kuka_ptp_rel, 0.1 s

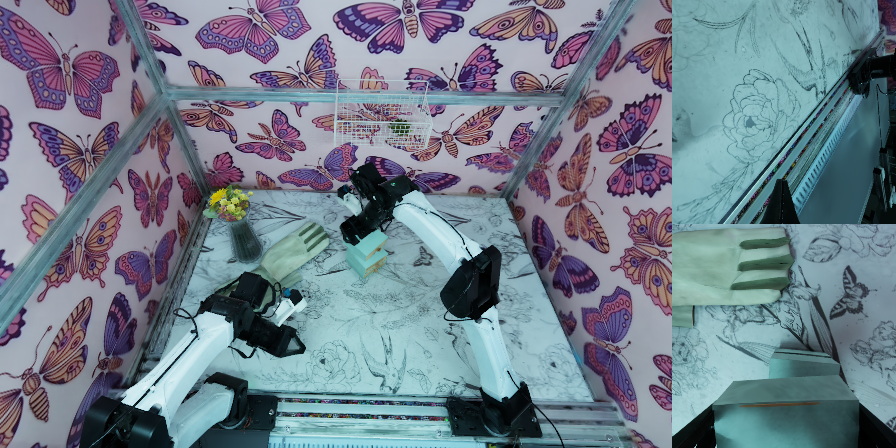R joints 35 134 137 -71 -2 -7, 434 11 165, 28 26 -93, 68 -73 0, 93. L joints -13 57 32 -57 45 10, 116 150 108, -9 -72 -69, -41 -61 68, 0. Camera -120 68 861, 64 1 -77, 2 -100 1

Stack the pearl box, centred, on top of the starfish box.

R: PTP_REL {A1 -0.23, A2 -0.37, A3 -1.96, A4 1.20, A5 -0.09, A6 0.20}
R: GRIP(89.5)
